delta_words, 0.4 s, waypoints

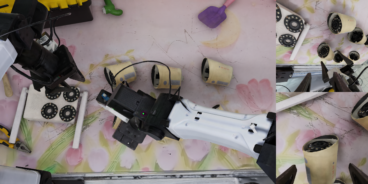R -75 799 200, -36 91 20, 48 -1 88, 93. L -203 683 267, 38 92 -8, 83 -31 46, 40. Camera 861, -6 94 33, 100 7 0

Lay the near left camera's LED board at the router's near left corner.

R left 8 down 30 away 1 ccw 1 open 1 L right 0 tipaway 0 close 1
